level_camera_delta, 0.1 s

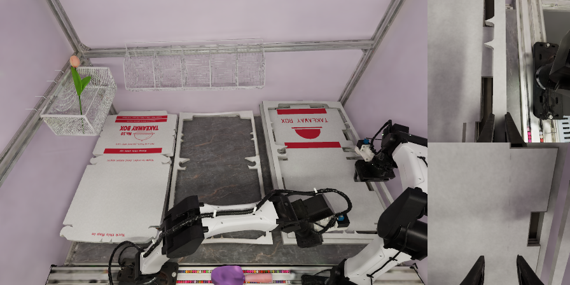R 509 740 388, 1 99 11, 100 -1 -1, 36. L 293 745 197, 59 80 -5, -1 -6 -100, 12. Camera 876, -3 79 61, 100 3 0

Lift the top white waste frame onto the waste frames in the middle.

R531498534504498501504 L500500500500500500488
